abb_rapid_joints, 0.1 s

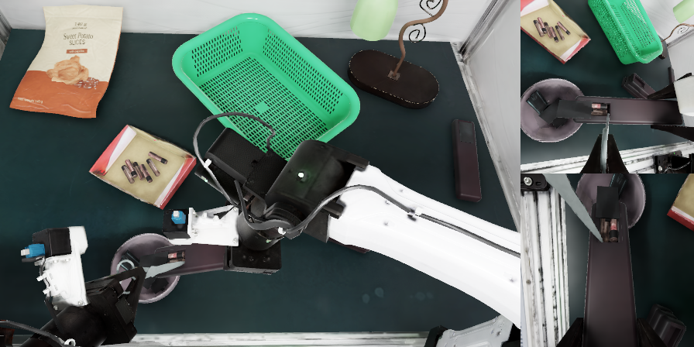R joints 58 94 84 -64 -10 -31, 163 12 169, 0 31 -95, 100 1 0, 47. L joints -94 39 41 -61 -48 -95, 115 144 197, 72 -39 -58, 1 -82 57, 4. Camera -7 6 728, 47 -5 -88, -1 -100 5
T_ROB_R: MoveAbsJ [57.9,94.0,83.8,-63.7,-9.7,-30.8], vmax, fine, tool0;
T_ROB_R: g_MoveTo 46.6;
T_ROB_L: MoveAbsJ [-94.2,39.0,41.3,-61.1,-47.9,-94.9], vmax, fine, tool0;
T_ROB_L: g_MoveTo 3.7;

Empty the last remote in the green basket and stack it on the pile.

T_ROB_R: MoveAbsJ [57.9,94.0,84.1,-64.2,-9.7,-30.7], vmax, fine, tool0;
T_ROB_R: g_MoveTo 0.2;
T_ROB_L: MoveAbsJ [-93.1,43.2,44.7,-60.2,-48.5,-93.3], vmax, fine, tool0;
T_ROB_L: g_MoveTo 0.0;
